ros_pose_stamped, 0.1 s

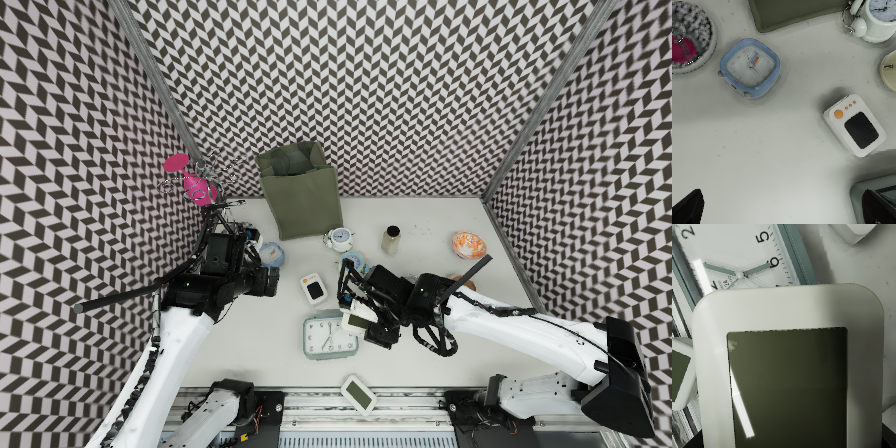R 164 -19 139, 10 30 -95, 96 -27 2, 69. L 264 268 209, 55 -8 -83, -14 -99 0, 92. Camera -42 65 794, 63 1 -78, 0 -100 -1
right_pose: {position: {x: 0.1636, y: -0.0187, z: 0.1390}, orientation: {x: -0.786, y: -0.598, z: -0.133, w: 0.090}}
right_gripper: {position: 0.0692}
left_pose: {position: {x: 0.2643, y: 0.2683, z: 0.2094}, orientation: {x: 0.954, y: -0.069, z: 0.292, w: 0.020}}
left_gripper: {position: 0.0924}

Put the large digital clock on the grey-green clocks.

right_pose: {position: {x: 0.1591, y: 0.0207, z: 0.1419}, orientation: {x: -0.730, y: -0.664, z: -0.124, w: 0.108}}
right_gripper: {position: 0.0576}
left_pose: {position: {x: 0.2644, y: 0.2683, z: 0.2094}, orientation: {x: 0.954, y: -0.069, z: 0.292, w: 0.020}}
left_gripper: {position: 0.0928}
